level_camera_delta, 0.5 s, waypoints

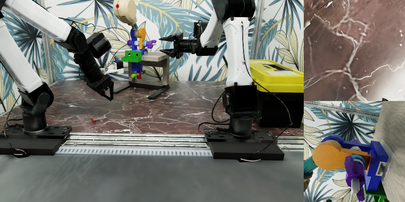R 47 115 1115, -91 0 41, 7 98 16, 48. L -171 278 877, 31 87 38, 65 10 -76, 53. Camera 354, 0 32 95, 100 0 0

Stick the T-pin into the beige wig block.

R502498499501502500501 L453514427466507525499
